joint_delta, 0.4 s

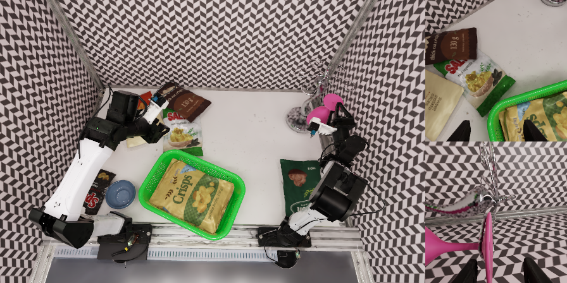R joints -36 95 43 67 -36 -82, 419 -481 282, 98 2 19, -19 2 98, 40. L joints -20 75 87 -60 14 15, 305 154 313, 53 -45 -72, -65 -76 0, 49. Camera -140 -19 1000, 49 0 -87, 2 -100 1

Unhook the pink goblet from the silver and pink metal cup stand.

R506506500488515496501 L500500500500500500501
